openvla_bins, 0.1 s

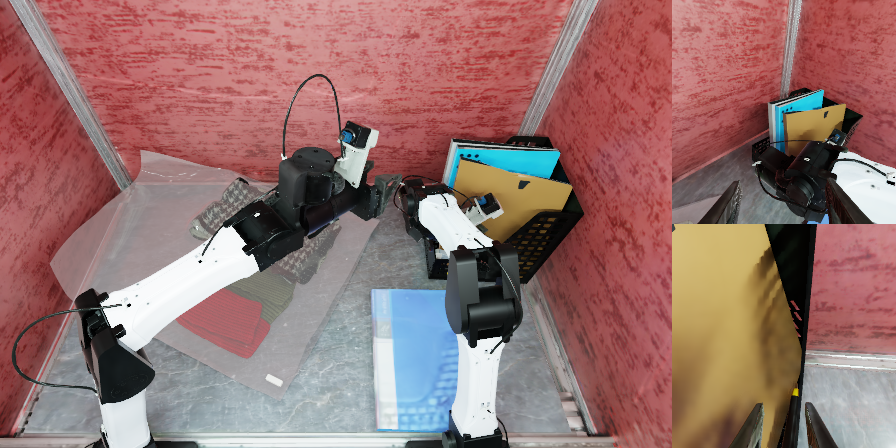R 332 27 880, 91 16 38, 11 79 -60, 25. L 79 -88 678, 72 -43 55, 70 47 -54, 61. Camera 872, 1 -64 -77

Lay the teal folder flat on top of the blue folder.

130 129 128 127 129 131 70 128 128 128 128 128 128 161
